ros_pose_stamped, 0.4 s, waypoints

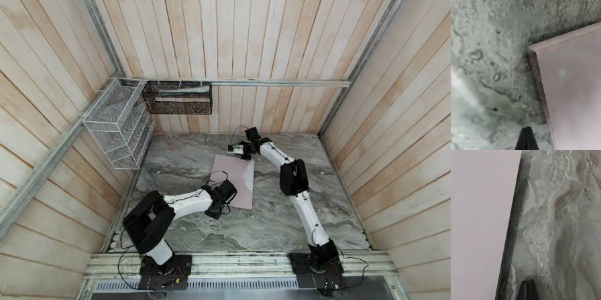R 566 -11 16, 34 52 -79, 92 -2 39, 0. L 230 105 21, 28 -3 -96, 87 -41 26, 0. Camera -126 72 876, 65 -1 -76, -1 -100 1
right_pose: {position: {x: 0.5663, y: -0.0110, z: 0.0160}, orientation: {x: -0.636, y: -0.699, z: -0.324, w: 0.052}}
right_gripper: {position: 0.0000}
left_pose: {position: {x: 0.2302, y: 0.1047, z: 0.0213}, orientation: {x: 0.832, y: 0.536, z: 0.111, w: 0.087}}
left_gripper: {position: 0.0000}

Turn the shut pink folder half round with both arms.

right_pose: {position: {x: 0.5551, y: -0.0105, z: 0.0147}, orientation: {x: -0.640, y: -0.697, z: -0.315, w: 0.079}}
left_pose: {position: {x: 0.2404, y: 0.1044, z: 0.0220}, orientation: {x: 0.832, y: 0.537, z: 0.109, w: 0.085}}
